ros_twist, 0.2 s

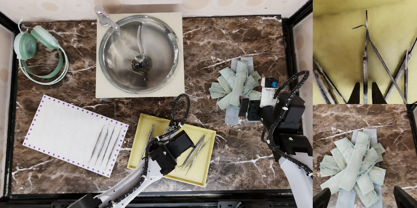R 401 -332 115, 63 0 -78, 1 -100 1, 94. L 228 -10 18, 8 -3 -100, -39 -92 0, 16. Camera 282 2 885, 13 1 -99, -1 -100 -2

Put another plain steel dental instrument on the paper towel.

right_twist: {linear: {x: 0.000, y: 0.000, z: 0.000}, angular: {x: 0.00, y: 0.00, z: 0.00}}
right_gripper: {position: 0.094}
left_twist: {linear: {x: 0.004, y: 0.000, z: 0.019}, angular: {x: -0.01, y: -0.02, z: 0.00}}
left_gripper: {position: 0.000}
